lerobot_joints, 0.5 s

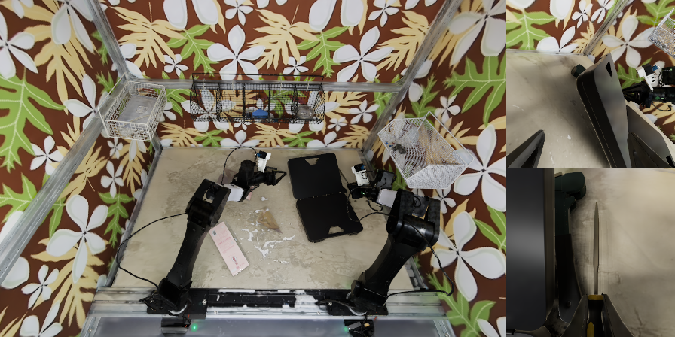R joints -22 114 64 2 -28 -27, 472 -408 40, 71 21 -67, 28 -96 -1, 15. L joints -27 142 88 45 38 -31, 512 -69 92, 42 -90 -13, -70 -41 58, 81. Camera -103 56 882, 63 0 -78, 1 -100 1
{"right_j1.pos": -22.4, "right_j2.pos": 114.2, "right_j3.pos": 63.7, "right_j4.pos": 1.9, "right_j5.pos": -28.1, "right_j6.pos": -27.3, "right_grip.pos": 16, "left_j1.pos": -26.9, "left_j2.pos": 141.8, "left_j3.pos": 88.3, "left_j4.pos": 45.3, "left_j5.pos": 37.6, "left_j6.pos": -30.9, "left_grip.pos": 86}

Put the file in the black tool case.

{"right_j1.pos": -18.7, "right_j2.pos": 100.2, "right_j3.pos": 48.9, "right_j4.pos": 9.8, "right_j5.pos": -7.4, "right_j6.pos": -10.2, "right_grip.pos": 0, "left_j1.pos": -26.8, "left_j2.pos": 141.5, "left_j3.pos": 88.3, "left_j4.pos": 45.3, "left_j5.pos": 37.5, "left_j6.pos": -30.8, "left_grip.pos": 87}
